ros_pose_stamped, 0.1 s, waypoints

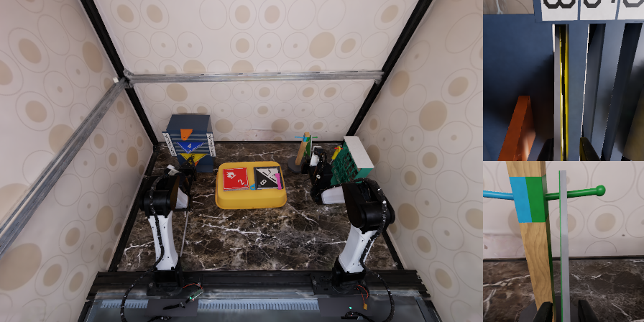R 511 -277 144, 99 -4 -12, -4 -100 0, 19. L 522 308 105, 100 -4 2, -2 0 100, 22. Camera -123 54 879, 64 0 -77, -1 -100 -1
right_pose: {position: {x: 0.5112, y: -0.2767, z: 0.1437}, orientation: {x: 0.747, y: -0.014, z: 0.665, w: 0.012}}
right_gripper: {position: 0.0195}
left_pose: {position: {x: 0.5224, y: 0.3076, z: 0.1055}, orientation: {x: 0.506, y: 0.486, z: 0.496, w: 0.512}}
left_gripper: {position: 0.0223}

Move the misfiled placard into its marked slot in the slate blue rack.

right_pose: {position: {x: 0.4595, y: -0.2733, z: 0.1339}, orientation: {x: 0.781, y: -0.017, z: 0.624, w: 0.017}}
right_gripper: {position: 0.0198}
left_pose: {position: {x: 0.5220, y: 0.3056, z: 0.0998}, orientation: {x: 0.513, y: 0.493, z: 0.488, w: 0.506}}
left_gripper: {position: 0.0000}
